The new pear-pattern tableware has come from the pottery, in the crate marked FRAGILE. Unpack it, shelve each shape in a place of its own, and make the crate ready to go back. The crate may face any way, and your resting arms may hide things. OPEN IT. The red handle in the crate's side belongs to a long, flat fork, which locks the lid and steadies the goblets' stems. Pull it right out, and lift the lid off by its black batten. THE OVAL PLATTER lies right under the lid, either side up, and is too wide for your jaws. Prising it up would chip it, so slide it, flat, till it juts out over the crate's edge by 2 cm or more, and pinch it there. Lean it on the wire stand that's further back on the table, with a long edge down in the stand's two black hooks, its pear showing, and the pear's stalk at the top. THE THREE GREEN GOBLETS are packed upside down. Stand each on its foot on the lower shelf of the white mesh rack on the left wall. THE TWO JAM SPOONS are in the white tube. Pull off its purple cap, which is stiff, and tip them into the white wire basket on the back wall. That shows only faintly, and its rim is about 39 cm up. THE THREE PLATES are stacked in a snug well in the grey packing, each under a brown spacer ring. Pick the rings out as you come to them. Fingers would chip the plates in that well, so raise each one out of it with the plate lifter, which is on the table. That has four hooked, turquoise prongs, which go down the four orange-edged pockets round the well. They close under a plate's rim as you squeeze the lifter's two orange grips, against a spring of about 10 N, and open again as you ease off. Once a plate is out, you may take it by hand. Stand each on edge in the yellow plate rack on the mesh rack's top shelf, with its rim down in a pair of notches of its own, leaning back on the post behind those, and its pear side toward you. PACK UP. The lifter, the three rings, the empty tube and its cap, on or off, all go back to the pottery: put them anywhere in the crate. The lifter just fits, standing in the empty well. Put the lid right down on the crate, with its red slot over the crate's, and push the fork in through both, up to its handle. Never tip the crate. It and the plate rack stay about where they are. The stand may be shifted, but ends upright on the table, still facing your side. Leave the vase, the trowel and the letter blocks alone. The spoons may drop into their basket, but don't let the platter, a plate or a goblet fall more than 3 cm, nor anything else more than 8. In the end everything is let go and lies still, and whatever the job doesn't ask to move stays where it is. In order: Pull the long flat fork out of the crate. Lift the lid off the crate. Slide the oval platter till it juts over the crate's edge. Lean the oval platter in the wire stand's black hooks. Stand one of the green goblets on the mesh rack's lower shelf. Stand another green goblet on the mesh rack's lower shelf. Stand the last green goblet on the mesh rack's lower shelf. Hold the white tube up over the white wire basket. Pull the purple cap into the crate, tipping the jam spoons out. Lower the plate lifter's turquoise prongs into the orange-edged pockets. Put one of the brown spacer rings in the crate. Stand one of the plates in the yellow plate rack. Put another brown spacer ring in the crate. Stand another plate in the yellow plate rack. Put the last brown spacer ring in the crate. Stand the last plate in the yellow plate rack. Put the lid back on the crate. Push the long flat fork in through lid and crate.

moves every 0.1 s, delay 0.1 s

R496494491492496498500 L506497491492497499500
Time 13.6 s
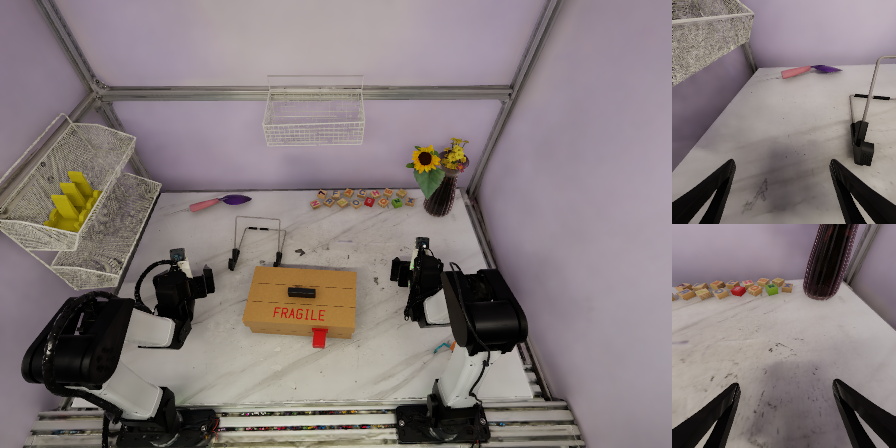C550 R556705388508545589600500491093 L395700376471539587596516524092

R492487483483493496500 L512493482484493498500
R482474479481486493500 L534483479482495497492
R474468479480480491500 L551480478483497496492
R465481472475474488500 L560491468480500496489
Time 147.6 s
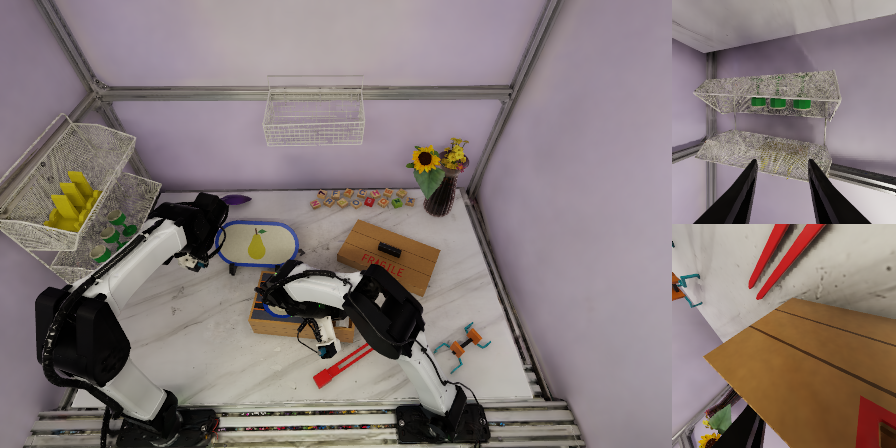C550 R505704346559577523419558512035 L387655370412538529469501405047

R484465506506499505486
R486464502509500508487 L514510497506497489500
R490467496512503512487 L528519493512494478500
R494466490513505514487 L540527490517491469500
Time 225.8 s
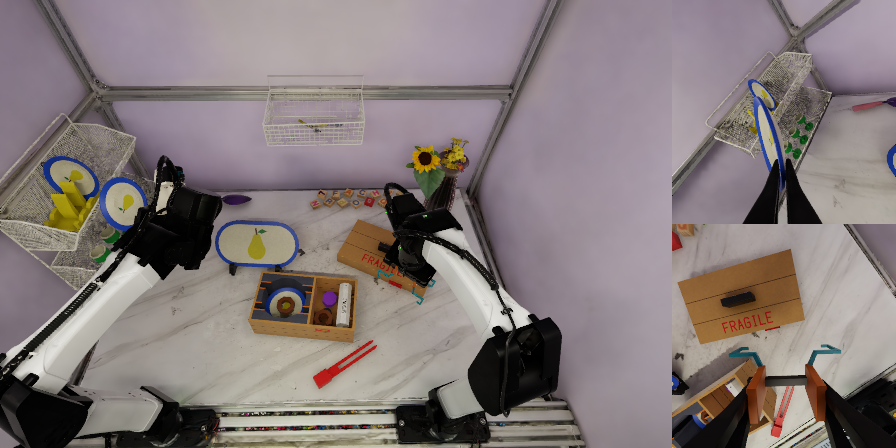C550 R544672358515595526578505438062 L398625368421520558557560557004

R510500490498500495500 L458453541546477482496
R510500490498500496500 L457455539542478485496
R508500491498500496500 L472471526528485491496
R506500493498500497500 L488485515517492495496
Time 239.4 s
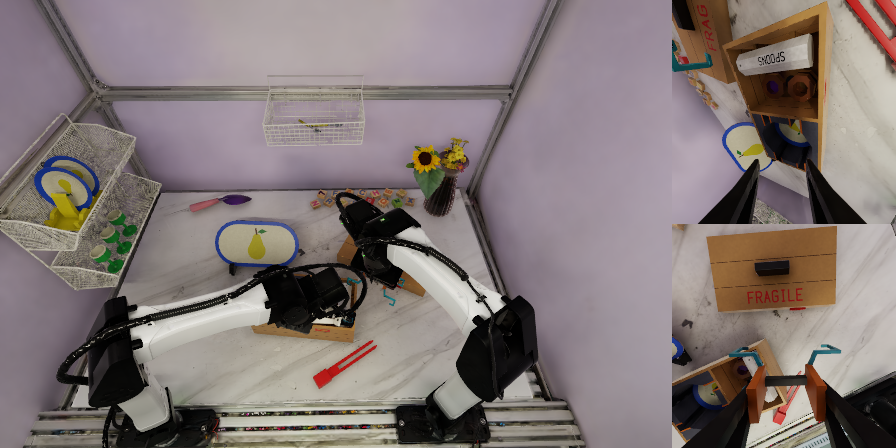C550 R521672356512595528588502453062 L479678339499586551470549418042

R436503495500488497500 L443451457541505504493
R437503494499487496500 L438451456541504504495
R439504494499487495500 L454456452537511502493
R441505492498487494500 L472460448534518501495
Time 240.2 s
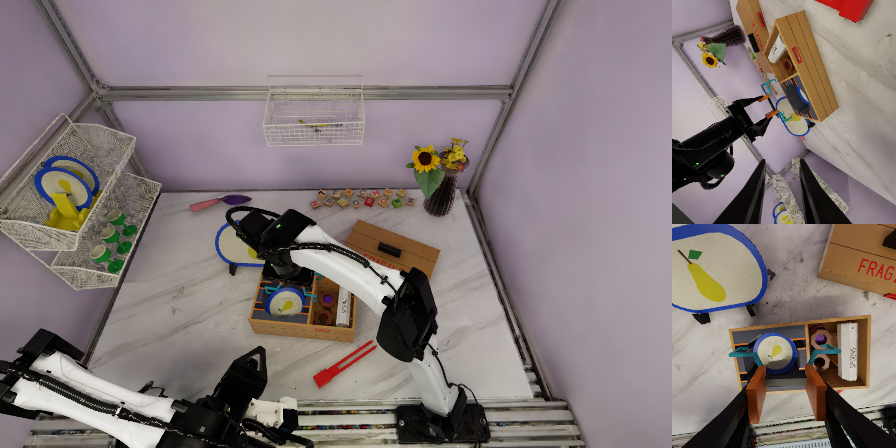C550 R471673356499595532598506484062 L462660306520547586448579468030

R489522497500496495500 L493491508507498498500
R503518499499498495500 L494492507506499499500
R508514499500499495500 L495494505504499499500
R509512499500500496500 L497495504
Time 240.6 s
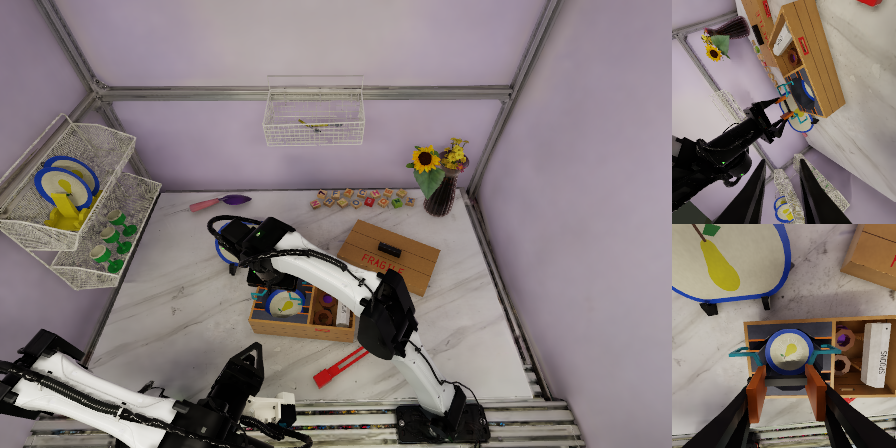C550 R465679355500595531599504488062 L461658307519543588449581471030

R507507500 L498497502
R506502501 L499498501
R505498501
R505498501
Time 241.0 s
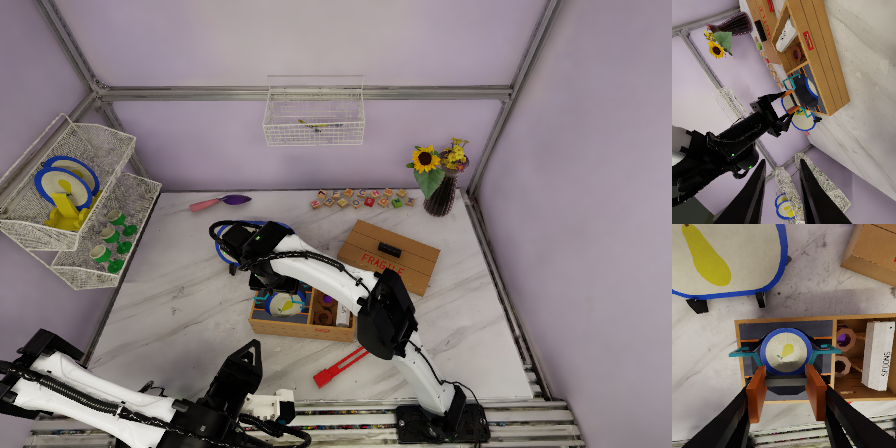C550 R465682355502595530599502488062 L460657308519541589450582473030

R505498500
R505497500
R505496500
R504495501
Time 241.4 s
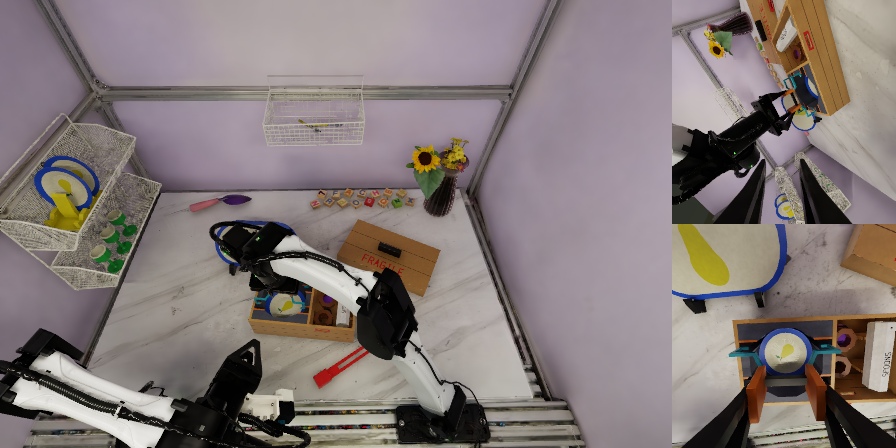C550 R466683355503595530599501488062 L460657308519541589450582473030

R503495501
R502495500
R501498500
hold
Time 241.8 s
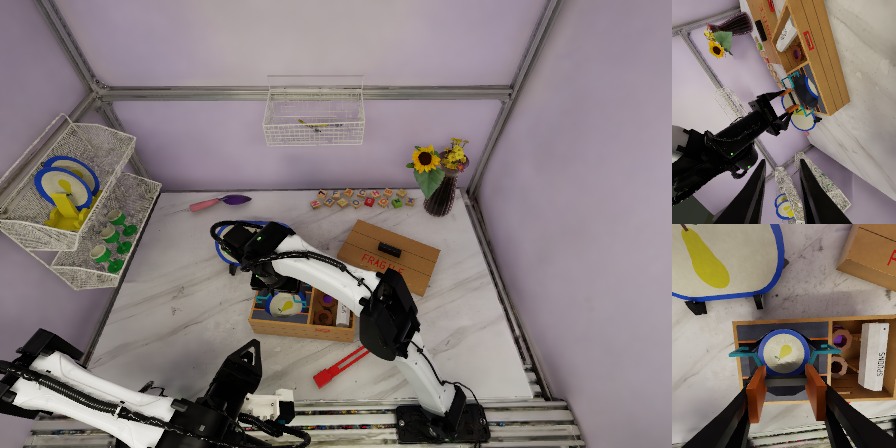C550 R466681355503595531599501488062 L460657308519541589450582473030

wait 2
R498505500
R496508501500499501500
R494511501500499502500
R493512502
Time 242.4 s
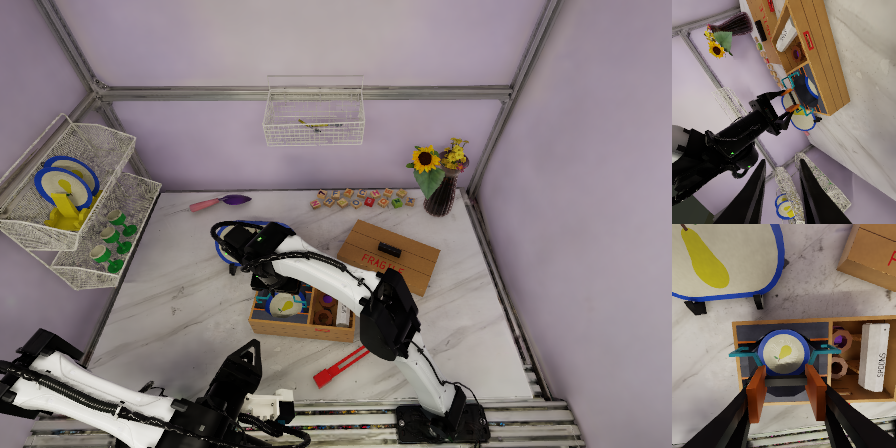C550 R467683355503595531599501488062 L460657308519541589450582473030

R492513502501499504500
R492515503501500504500
R494521502500500503500
R493522502500500503500
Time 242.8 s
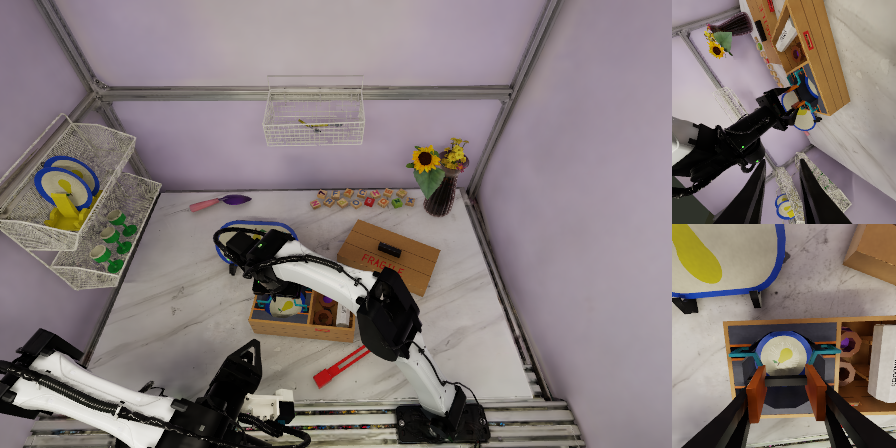C550 R466688355503595531599501489062 L460657308519541589450582473030

R494525501
R496526500499500502500
R496521500
R496516500499500502500
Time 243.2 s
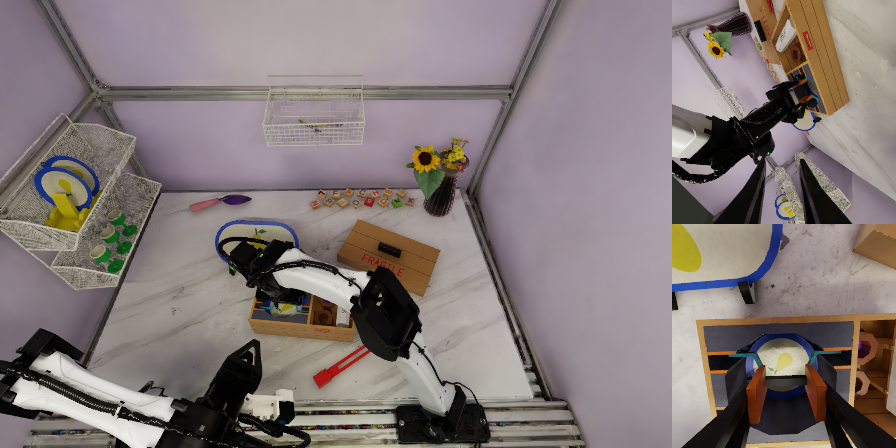C550 R467696355504595531599500489062 L460657308519541589450582472030

R496511499
R497507499
R497505498
R498505498
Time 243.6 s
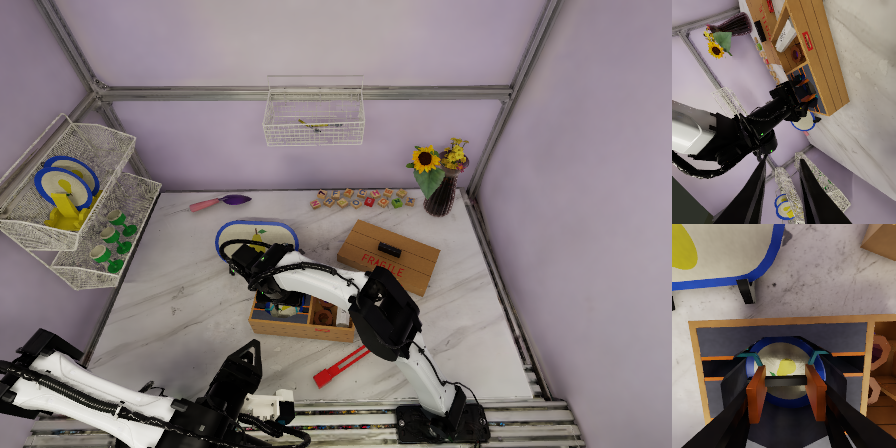C550 R466698355503595532599501489062 L460658308519542589450582472030

R499505497
R500505498
R499505498
R499504498
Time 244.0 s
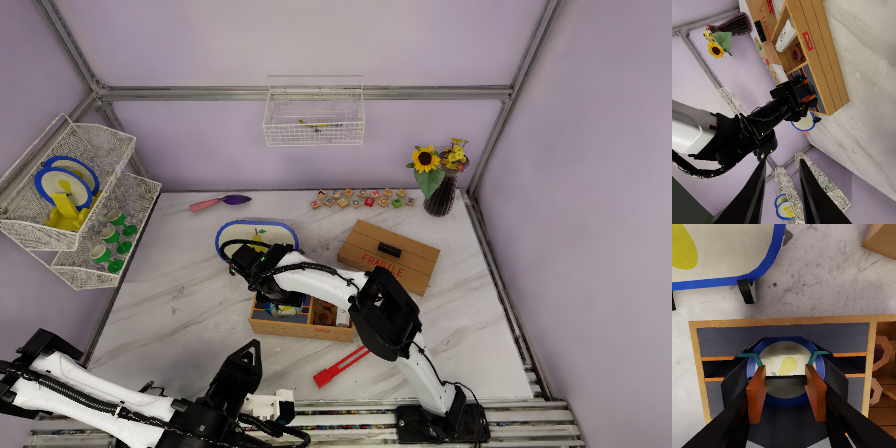C550 R466699355502595531599501489062 L460658308519542589450582472030

R499504498
R499504498
R500504499
R500503500
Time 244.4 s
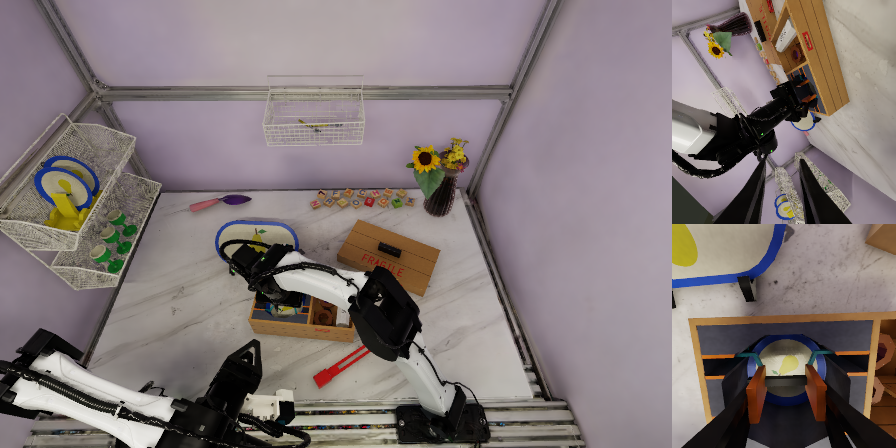C550 R466699355502595530599502489062 L460658308519542589450582472030

R501503500
R500503500
R500503500
R500503500
R500503500
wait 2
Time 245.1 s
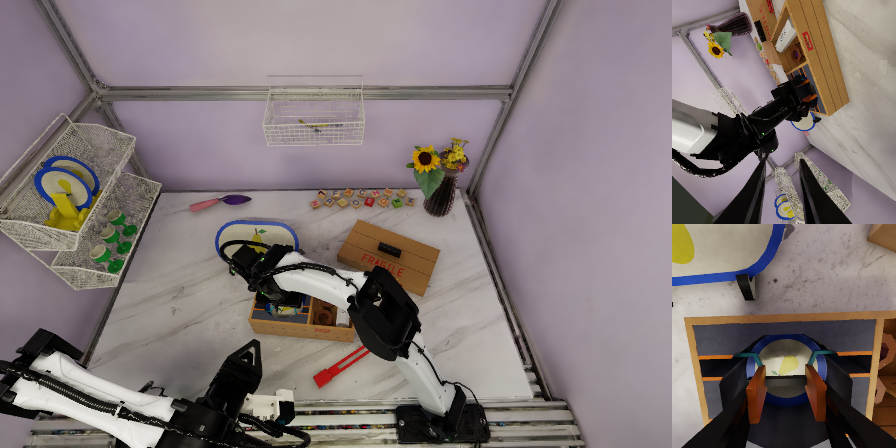C550 R466699355502595530599501489062 L460658308519542589450582472030

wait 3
R500497501
R500495501
R500495500
R500495500
R499495501
R499495501
R499495501
R499495501
R499495501
R499495501
R499496501
R500497500
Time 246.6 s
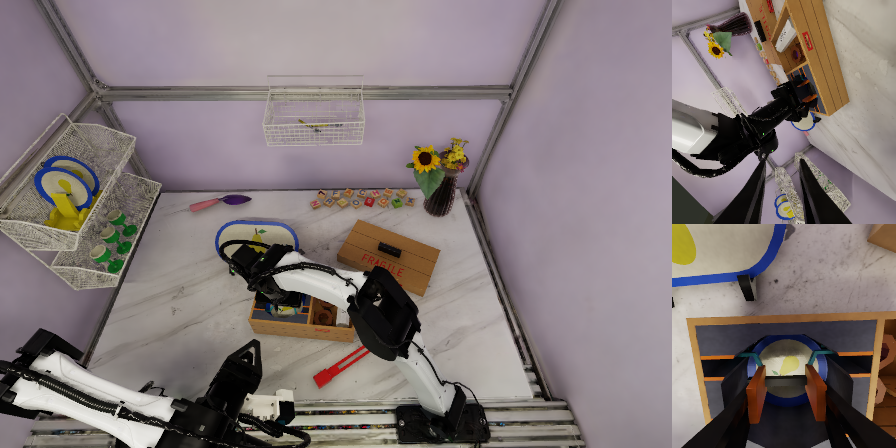C550 R466699355502595530599502489062 L460658308519542589450582472030

R500498500
hold
hold
hold
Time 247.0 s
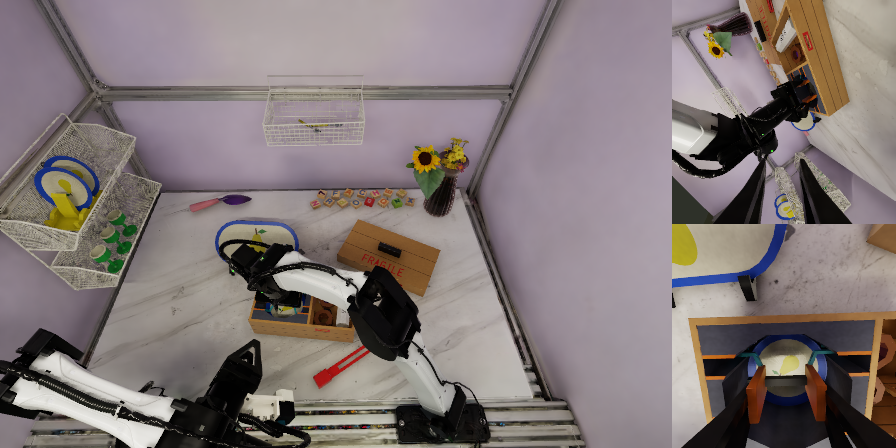C550 R466699355502595530599502489062 L460657308519542589450582472030

hold
R500499500500500500472
R500499500500500500472
R500499500500500500484
hold
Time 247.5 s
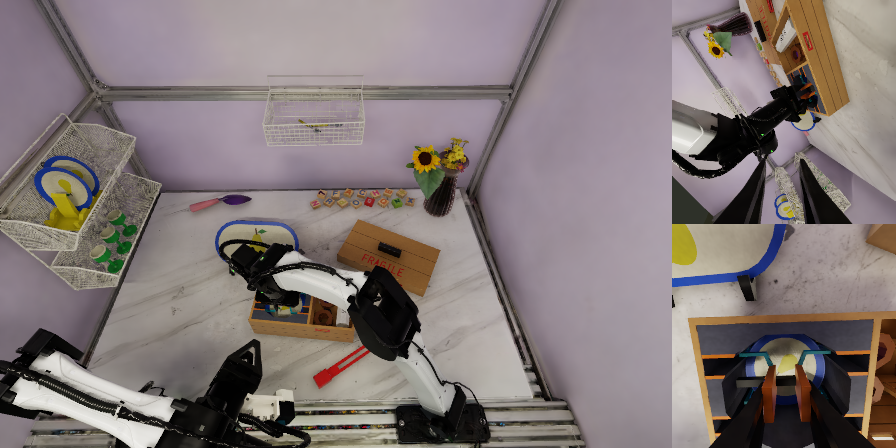C550 R466699355502595530599501489038 L460657308519542589450582472030

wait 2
R499499501501500500506
hold
R503489499500500499500
R507479497499500497500
R507471497
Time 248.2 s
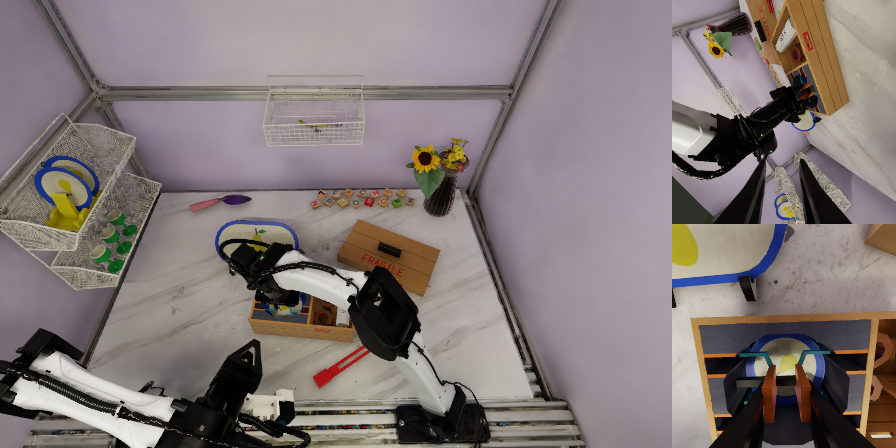C550 R466697355502595530599501489038 L460657308519542589450582472030

R507469497
R509472496499500497500
R509474496498500496500
R509475495498499496500
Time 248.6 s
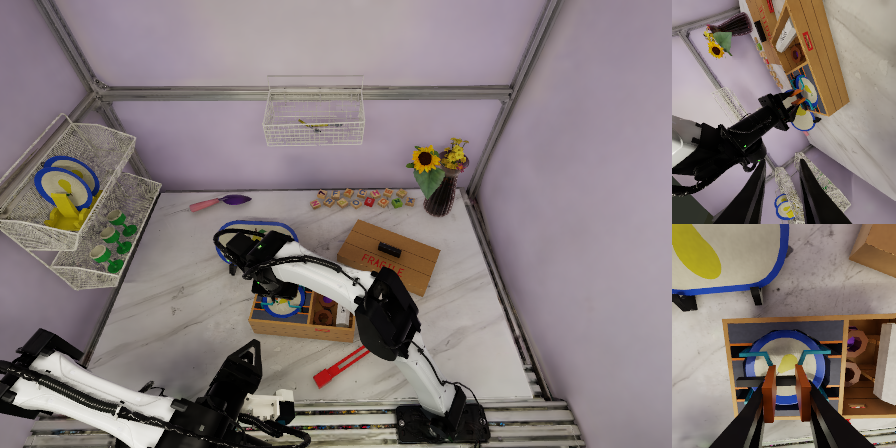C550 R466688355502595530599501489038 L460657308519542589450582472030

R507476495498499496500
R496474499498497502500 L504500525500492499500
R485470503499495508500 L508499551500484499500
R483459504499492518500 L502499570501476499500
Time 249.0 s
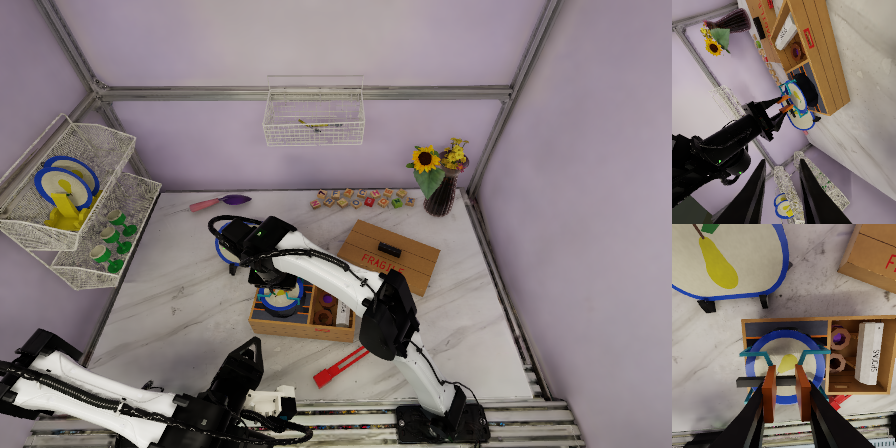C550 R465676355499595531599505490038 L460658312513542590451582469030

R485450504500490526500 L498497572501474500500
R497444506501491528500 L502498546502485501500
R502431508504493530500 L507500522502494501500
R498444506505494524500 L509500503
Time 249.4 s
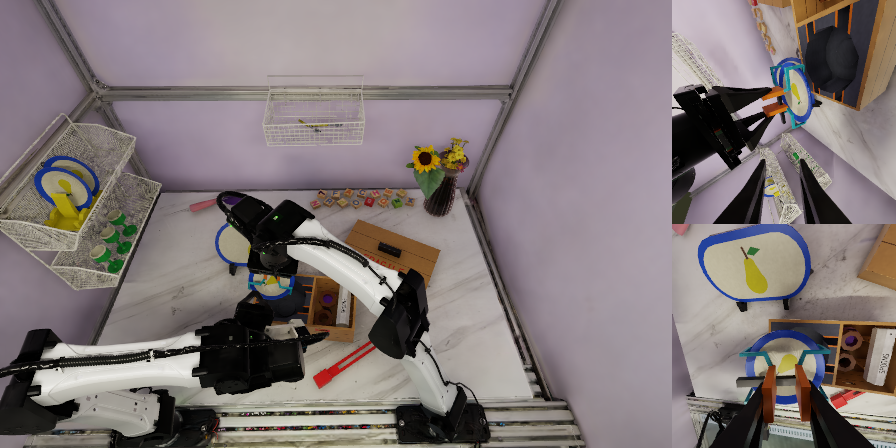C550 R463664357479593529597524495038 L457657333487543590463582456030

R493467502504495516500 L507500500
R489491499501495508500 L506500500
R488502498500496504500 L506500500
R490501499500497504500 L504500500
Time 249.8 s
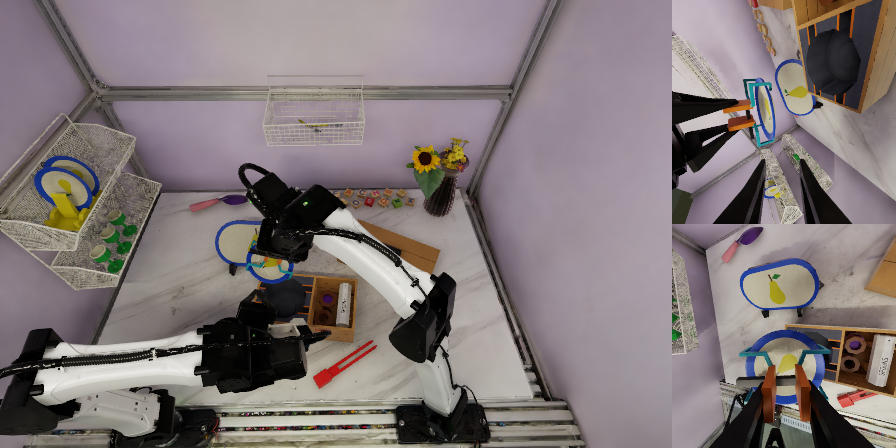C550 R465652359465588532593537497038 L458657333488542590463582456030

R490500500501497503500 L503499500
R491500500501497503500
R493498500501498503500
R495499500
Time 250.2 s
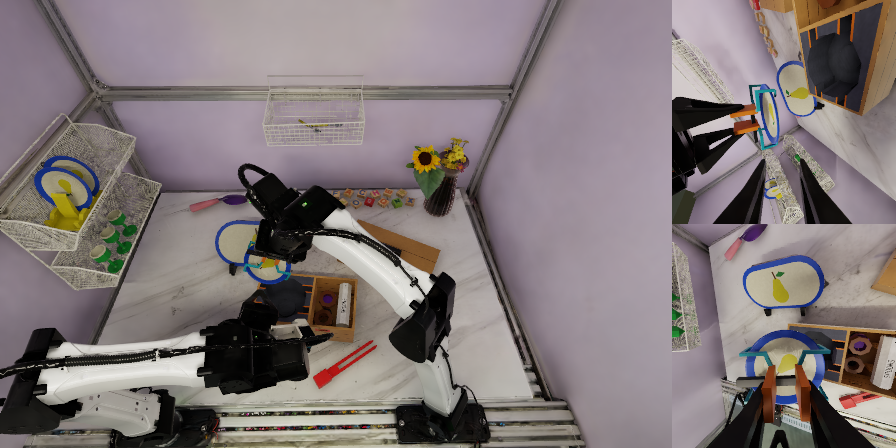C550 R464653359463587531592539499038 L459657333489541590462582458030

R498499499
hold
hold
hold
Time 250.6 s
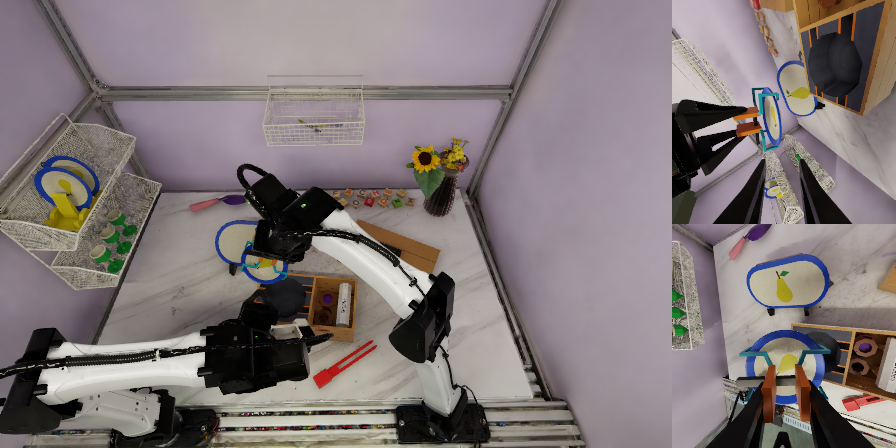C550 R462653359461587531591541500038 L459657333489541590462582458030

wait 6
L504505514499502500500
L509509529499504499500
L506513536499503499500
L503514536499503499500
L500514529499503500493
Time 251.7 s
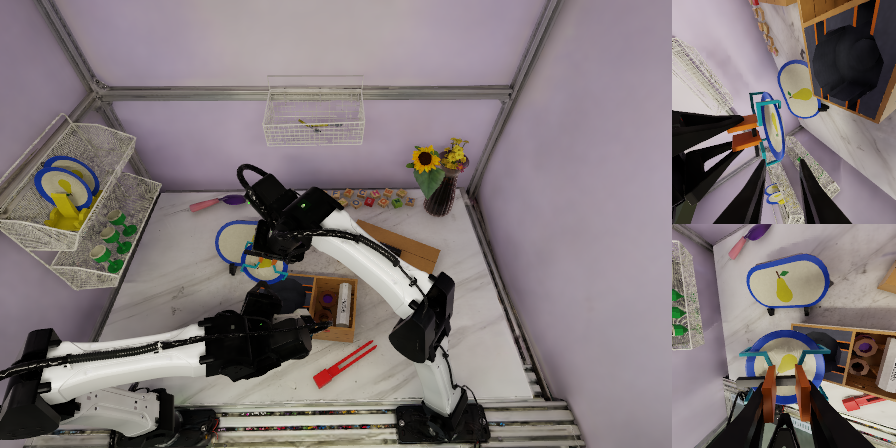C550 R462653359461587531591541500038 L459660341487541590460582458030

L495515525499501500493
L497509516
L501503509
L504501503499503497476
